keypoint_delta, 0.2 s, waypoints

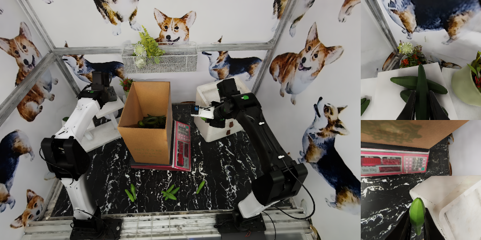R 119 565 488, -35 83 43, 11 -43 90, 19. L -391 574 665, -35 58 74, 90 -1 43, 21. Camera 854, 0 76 65, 100 1 0

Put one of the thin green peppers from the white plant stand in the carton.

R455430486453451542452441525 L500502501494502495506502501
